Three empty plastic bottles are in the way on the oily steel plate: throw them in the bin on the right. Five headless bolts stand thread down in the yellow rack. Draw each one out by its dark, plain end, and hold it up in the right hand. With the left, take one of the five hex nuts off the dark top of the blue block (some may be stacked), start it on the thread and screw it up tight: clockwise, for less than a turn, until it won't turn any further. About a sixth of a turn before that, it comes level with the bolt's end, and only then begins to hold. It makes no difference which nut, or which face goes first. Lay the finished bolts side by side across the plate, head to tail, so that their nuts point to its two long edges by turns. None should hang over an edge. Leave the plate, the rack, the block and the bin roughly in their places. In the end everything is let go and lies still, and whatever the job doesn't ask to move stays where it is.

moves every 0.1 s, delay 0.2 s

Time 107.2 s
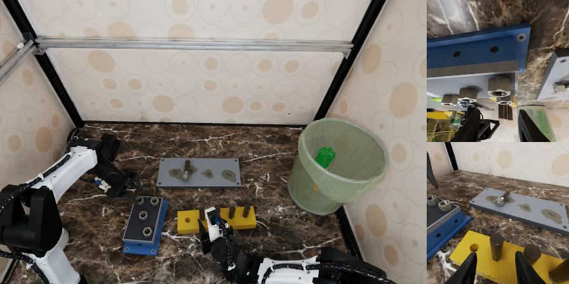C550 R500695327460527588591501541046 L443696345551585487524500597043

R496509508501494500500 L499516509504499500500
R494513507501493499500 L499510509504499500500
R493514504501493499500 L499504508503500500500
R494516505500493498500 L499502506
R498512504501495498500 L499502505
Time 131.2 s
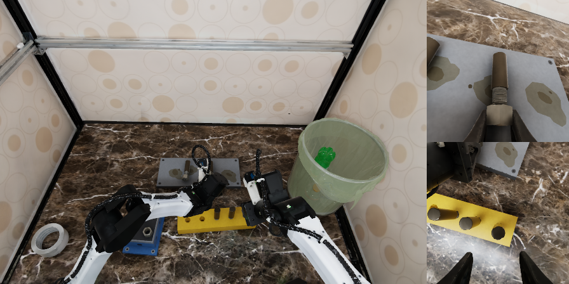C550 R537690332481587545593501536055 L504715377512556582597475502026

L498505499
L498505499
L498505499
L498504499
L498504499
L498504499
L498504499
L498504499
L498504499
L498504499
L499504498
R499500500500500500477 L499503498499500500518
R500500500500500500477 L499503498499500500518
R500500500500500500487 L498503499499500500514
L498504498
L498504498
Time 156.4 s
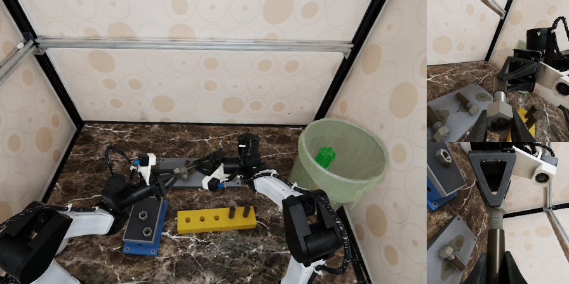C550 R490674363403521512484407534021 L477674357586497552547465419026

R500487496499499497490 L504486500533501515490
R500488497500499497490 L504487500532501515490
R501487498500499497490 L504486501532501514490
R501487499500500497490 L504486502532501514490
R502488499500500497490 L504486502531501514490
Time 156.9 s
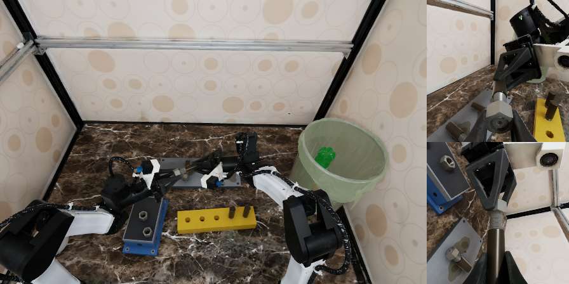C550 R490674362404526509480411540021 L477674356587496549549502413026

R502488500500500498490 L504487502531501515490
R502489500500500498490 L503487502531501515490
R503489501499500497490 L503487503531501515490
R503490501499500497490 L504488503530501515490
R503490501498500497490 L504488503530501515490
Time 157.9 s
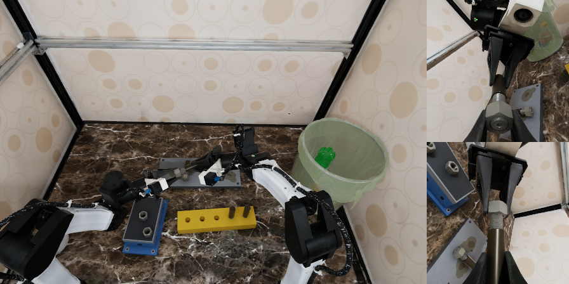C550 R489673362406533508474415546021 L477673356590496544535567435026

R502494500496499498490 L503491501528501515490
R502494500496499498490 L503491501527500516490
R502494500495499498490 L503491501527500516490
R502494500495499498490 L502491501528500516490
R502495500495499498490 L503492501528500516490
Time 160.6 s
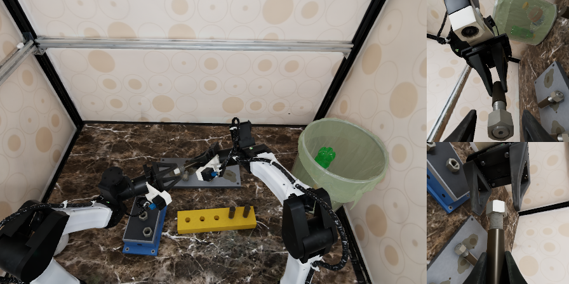C550 R489672363408540507469419549021 L476672355591498540512596477052

R499499499499502504490 L486500483483486499500
R499502502496507505490 L490507488479483499500
R500505505493514506490 L493515490475482499500
R500498510493520508490 L491521492472480500500
R500489516495525509490 L489522493471479500500
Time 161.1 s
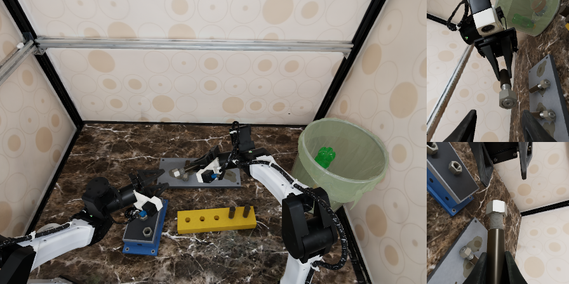C550 R489675362408538506470420552021 L469670348585503552516594470052

R499481521498528510490 L488521492472478500500
R498478524499529510490 L488521492472478500500
R498479525499530511490 L487519492473478500500
R500480527498532511490 L487515493474477500500
R501480529499533511490 L487508494475477499500
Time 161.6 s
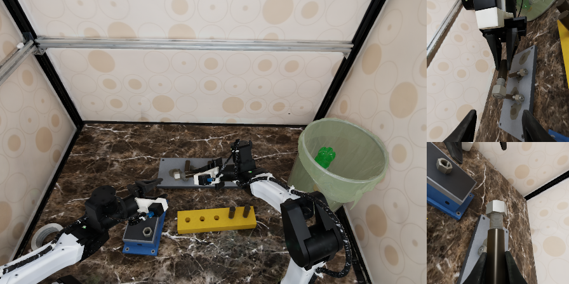C550 R489685362409536521490433574021 L467676343571525566523580445052

R502477530500534511490 L488504493477477498500
R503474531501535512490 L487505492477477498500
R504472532502536512490 L487506490477477498500
R506470533502536513490 L487506490477477499500
R507469534502537513490 L487504490478477499500
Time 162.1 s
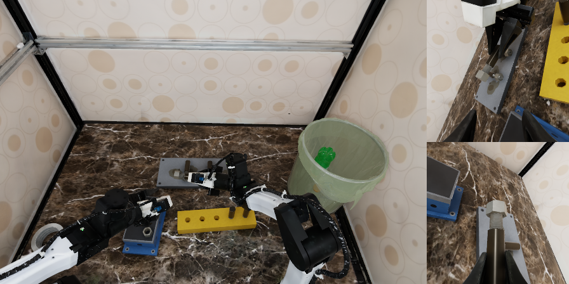C550 R488693363417538539515447584021 L464682338554548570535562430052

R508468535503537514490 L488506489478477499500
R509470535503538514490 L487509487477477499500
R510472534503538514490 L487509486477477499500
R510474534502539514490 L488508486477477500500
R511477534502539514490 L489507485478478500500
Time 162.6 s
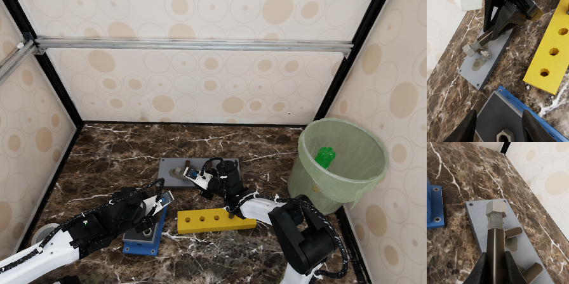C550 R488697366430543557543460581021 L462685334537568564551543425052

R512480535501539514490 L489508484478478500500
R512480536501539514490 L488508482478478500500
R512477537501540514490 L488508482477478500500
R511473537502540514490 L490508481477479500500
R509470537503540514490 L491508480477479500500
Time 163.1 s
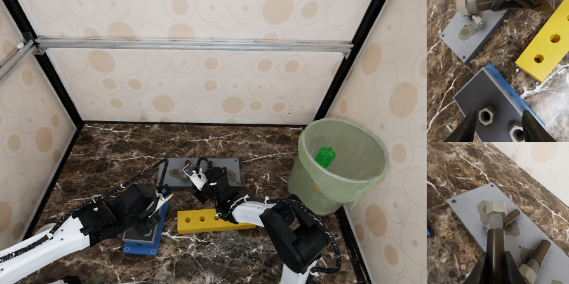C550 R489703368448550570568474569021 L459689329521584550568524431052

R510471536503540514490 L491508478476479500500
R511474535503541513490 L491508478476480500500
R513478534502541512490 L490507478476479500500
R514482532501541511490 L489507478475479501500
R515485530501541510490 L490507477475479501500
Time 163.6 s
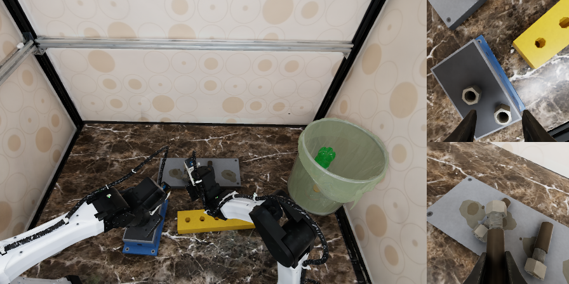C550 R488706372465556575586487550021 L457692324511594532581510442052

R516486527504536508490 L492504481481485501500
R516486524507530505490 L493501485488490501500
R517488521509525503490 L495497489493494500500
R516490519509522501490 L496496493495496500500
R514488519510520500490 L496496495496497500500
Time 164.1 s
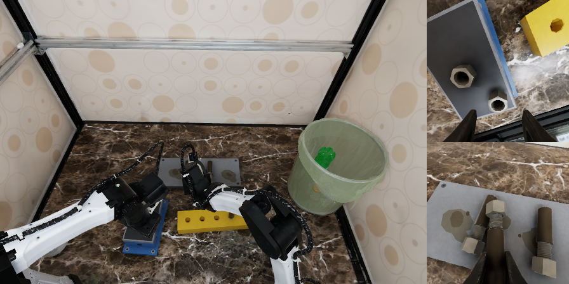C550 R488711376483564575598500522021 L455696319504599511591501458052

R512481521512519500490 L496496496497498501500
R513484521511518499490 L497496497
R514486520511518498490 L498498497
R514486519511516497490 L499500498
R515485517511515496490
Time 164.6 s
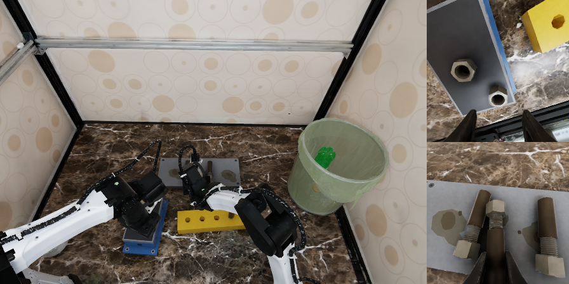C550 R489714376486566574599504514021 L454695318504600508592499460052

R516485516511514495490
R516485516511514495490
R516485516511514495490
R516485515511513495490
R516485513510512495490
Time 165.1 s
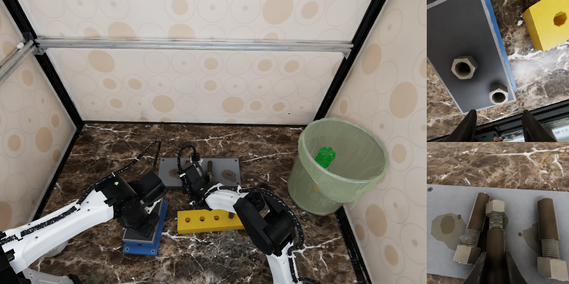C550 R488714377488565575599505511021 L454695318504600507592500461052

R516485512509511495490
R514485511509510496490
R511485510508508497490
R509486508507506498490
R506487507506505499490
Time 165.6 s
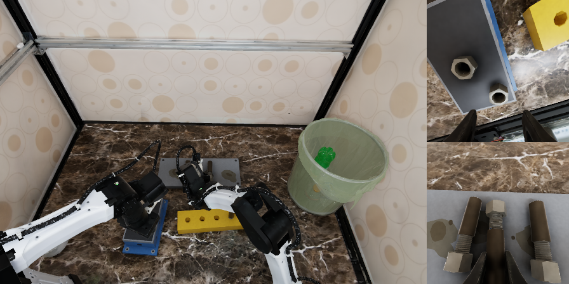C550 R491714379495563577600502505021 L454695318503600507592500461052

R504489505505503500490
R502490504504502500490
R500492503
R499494501
R499496501
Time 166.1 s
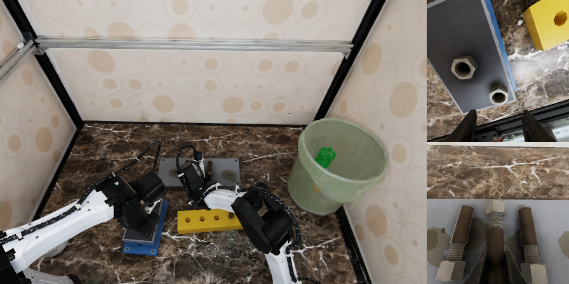C550 R493712381500560580600499501021 L454695318503600507592500461052

R498496500
R499497500
R499497500
R499497500
R498500500
R497503501
R497506501501499501490
R497508501
R497512501
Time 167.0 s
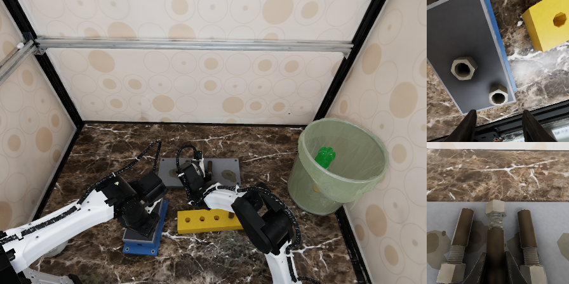C550 R493711381500558581600500500021 L454695318504600508592500461052

R499517499
R500522498
R501527497497499498490
R502530496497499497490
R502529495496499497490
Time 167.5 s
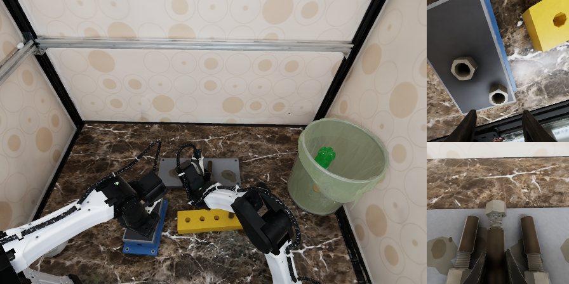C550 R491709383498555583600503500021 L454695318504600508592500461052

R503526495496499497490
R504524494496499497490
R504524494496499497490
R504524494496499497490
R504523493496499497490
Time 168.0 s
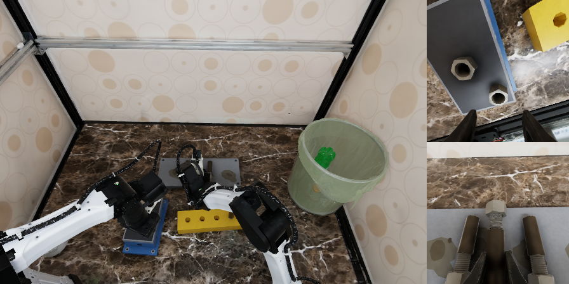C550 R491710383498555584600503500021 L454695318504600508592500461052

R504520493496499497490
R503512495497499498490
R501505498
R501505498
R500505498498499499514
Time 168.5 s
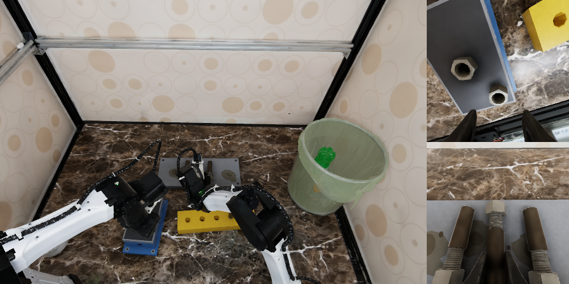C550 R492715382499556583600501500021 L454695318504600508592500461052

R500505498498499499512
R501506497498499499509
R504511494495499496500
R505499493494499496500
R506486493494499495500
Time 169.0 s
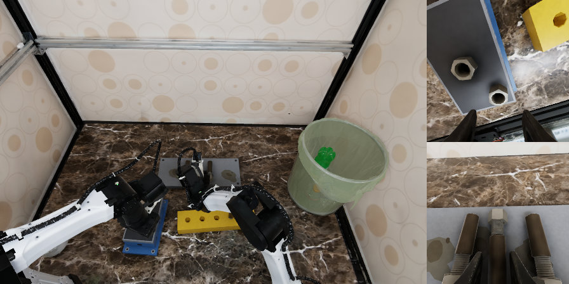C550 R490713383497553585600504501033 L454695318504600508592500461052

R509473490494495491500
R511458490494490488500
R513459489494485484500
R515469488493482481500
R518484486491481478500
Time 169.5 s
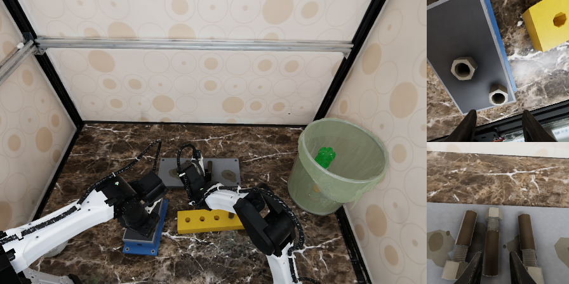C550 R492709381498557582600497504033 L454695318504600508592500461052

R519493485489481476500
R519495483489480475500
R518492483489480476500
R518487483490479477500
R517485484490480478500
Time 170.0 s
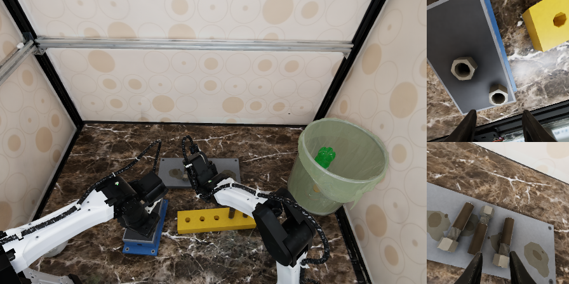C550 R498699377495564577593474527033 L454695318504600508592500461052

R518485483490480478500
R518486482490480478500
R519488480490479477500
R520489479490480477500
R520489479490480477500
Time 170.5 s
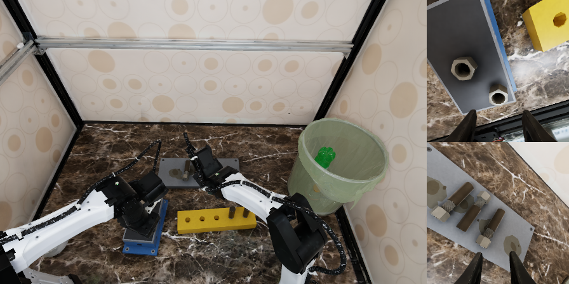C550 R503693373496571570575456549033 L454695318504600508592500461052

R520489478489480477500
R521490477489480478500
R521490476489480478500
R522492474489480477500
R522492474489481477500
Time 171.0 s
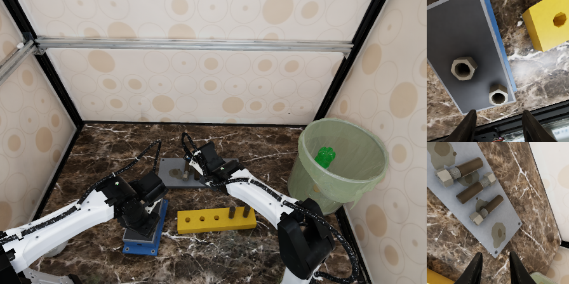C550 R508689368500577564548444567033 L454695318504600508592500461052

R522493473489481477500
R523493472489481477500
R523494471489481476500
R524494471490482476500
R522496470490482476500
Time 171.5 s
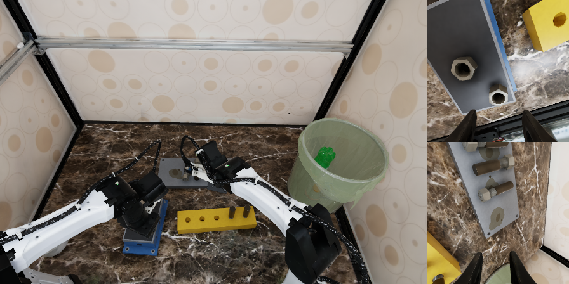C550 R513687363504582558521443579033 L454695318504600508592500461052

R520498469490481475500
R519501469490481475500
R520503469490481474500
R520505469489481474500
R521508468489482473500
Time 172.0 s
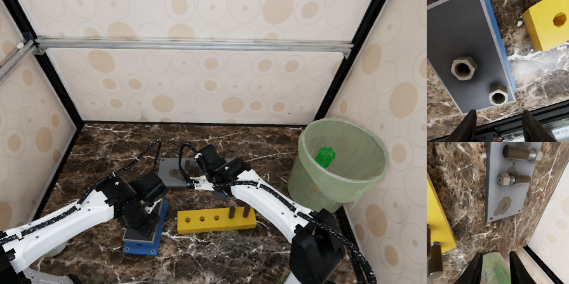C550 R517685355512584553486449585033 L454695318504600508592500461052

R521512467488482473500
R522515466488482472500
R523516467488482471500
R522516467489482471500
R522515469489483472500
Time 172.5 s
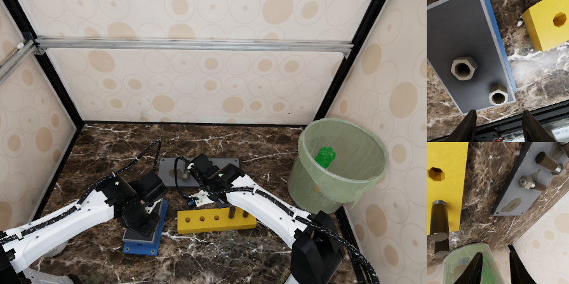C550 R518686348520583551456461581033 L454695318504600508592500461052

R521514472490485474500
R521511475490487476500
R521511478491490479500
R521511479491491480500
R521512479491492480500
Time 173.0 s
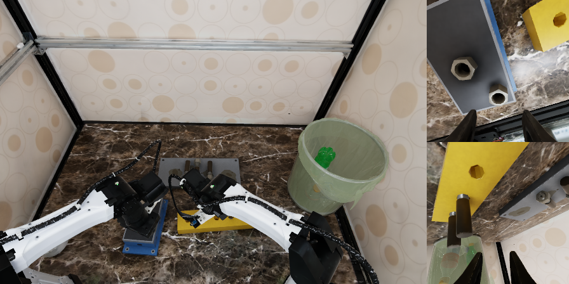C550 R518690342527581551434477572033 L454695318504600508592500461052

R521512479491492480500
R520512480491493480500
R521511482492495482500
R521510485492497484500
R521510486492498486500
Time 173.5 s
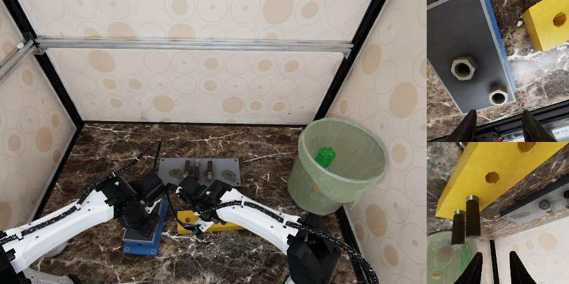C550 R517691339530580552426485565033 L454695318504600508592500461052

R521510487493499486500
R521510487493499487500
R521509487493499487500
R518508488493499488500
R514505490494499490500
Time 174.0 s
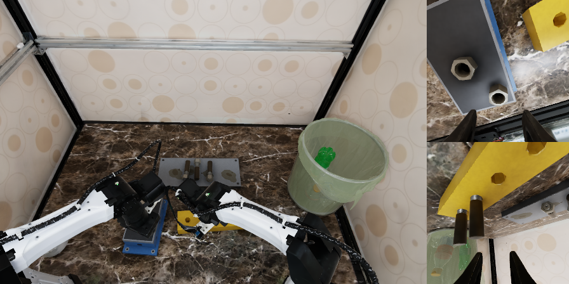C550 R518692338531579553425487564033 L454695318504600508592500461052

R511503493496500493500
R508501495497500496500
R505500497
R502500498
hold
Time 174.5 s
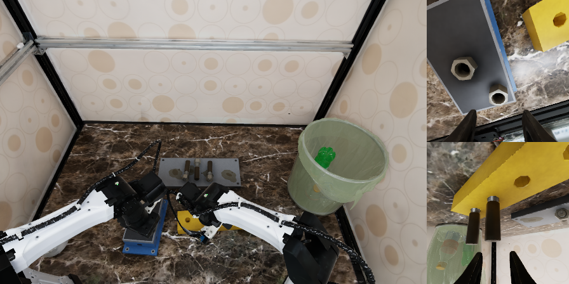C550 R522694335538579548423498564033 L454695318504600508592500461052

hold
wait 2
R500507502 L500510500500501500492
R501513503 L500518500500502500492
R500513503 L499519500500502500495
R498512505 L500520500
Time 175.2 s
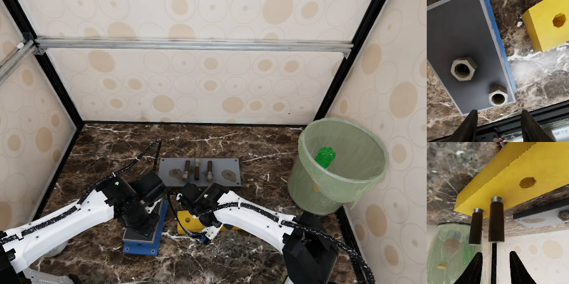C550 R523695334539579547423500564033 L454696318504600508592499461047

R496511507 L501518502
R497512507 L501518502
R498512507 L501516501
R498511506 L501511502
R498511506 L501507501
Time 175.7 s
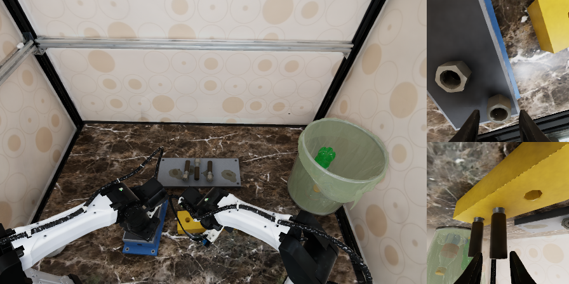C550 R524699335539579547423500563033 L453703318503600507592500460044

R498510506 L500504501
R499511507 L499504499
R499510507 L498504499
R498507506 L498504498
R497504505 L498503499
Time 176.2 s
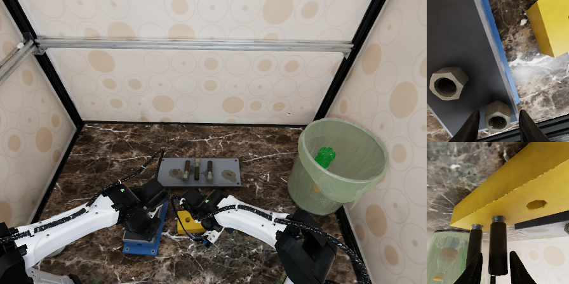C550 R524702335539579547423500563033 L454704318504600508592499460044

R497503504 L499502499
R498502504
R498502503
R499502503
R499502502
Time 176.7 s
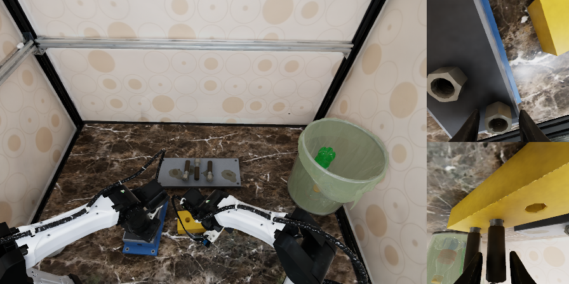C550 R524703336539579548423499563033 L454705318504600508591500459044

hold
hold
hold
hold
R500500499500500500482 L500500500500500500476
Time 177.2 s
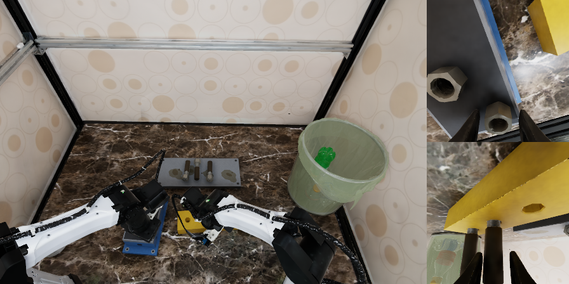C550 R524704337538579548423498564033 L454705318504600508591500459044

R500500499500500500482 L500500500500500500476
R500500499500500500490 L500500500500500500487
R499500500500500500494 L500500500500500500494
R500500500500500500494 L500500500500500500494
R500500500500500500494 L500500500500500500494
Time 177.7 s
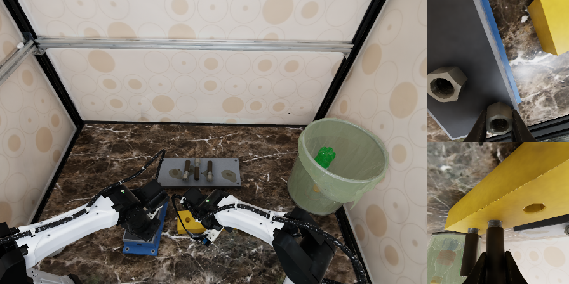C550 R524704337539579548423499564021 L454705318504600508591500459026

R500500500500500500504 L500500500500500500504
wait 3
R501492504504500499500 L500491501
R501485509508501499500 L500482501500499499500
R502483509508501499500 L502476504499496494500
R502482509508501499500 L505471509499493489500
R502478509508501499500 L506473511499491485500
R502474509508501499500 L508475510499490483500
R502469509508501499500 L511477509499490481500
R502463508508501499500 L513478511499489480500
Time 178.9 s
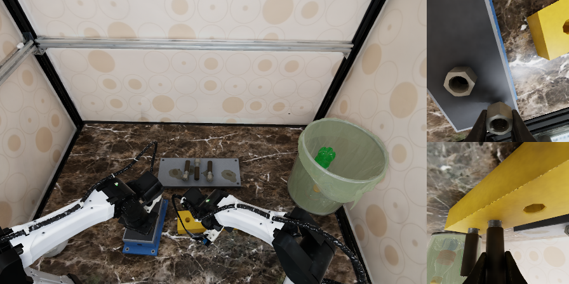C550 R524704337539579548423499564021 L453700320511599505594492466026

R502457509508501499500 L515477514500489479500
R503452508508501499500 L516477515500489479500
R502451510508501504500 L517476515500489478500
R500450512508501508500 L517476515500488478500
R496454514507502516500 L517475515501488477500
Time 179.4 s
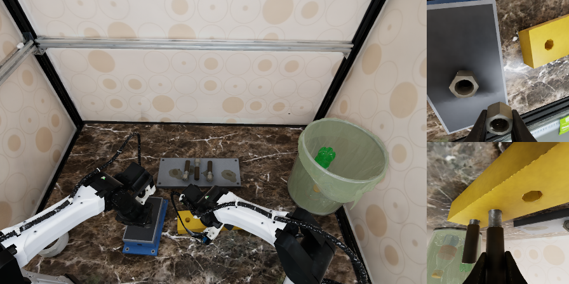C550 R524700337540579547423501564021 L454698323526596502594475479026

R492457517506502523500 L516475515501488477500
R488461519506502527500 L516477514500489478500
R484463520506501530500 L515479513499489478500
R479464521506500532500 L515479512499489478500
R476464522507499533500 L514479513500489478500
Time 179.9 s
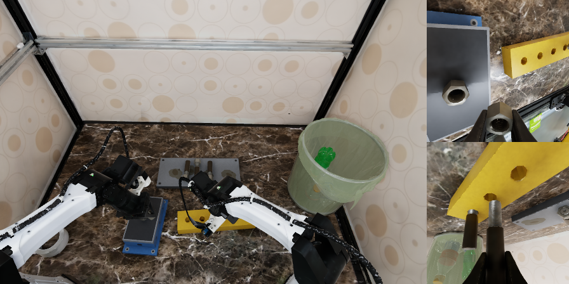C550 R525694339529586543427491567021 L457693328547588505588453496026

R474463523508498534500 L515476513500489477500
R473463523509497535500 L515475514501489477500
R473463523510496536500 L515474515501489477500
R472463523511495536500 L514474515501489477500
R470460525513493536500 L514473516501489477500
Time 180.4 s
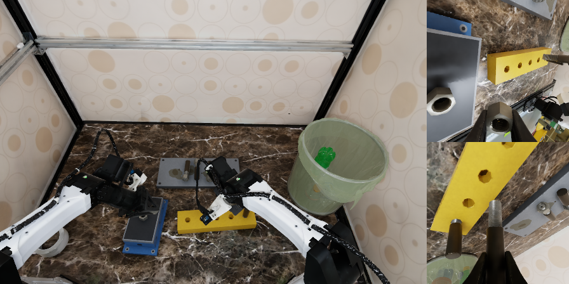C550 R522692343505592540434473570021 L459691331562578509578438511026

R467456527516492537500 L514472516501490477500
R465452528518491539500 L514471516502490477500
R464448529520490539500 L514470517502490476500
R463444530521488540500 L513469517503490476500
R462440531523487540500 L512467517503490476500
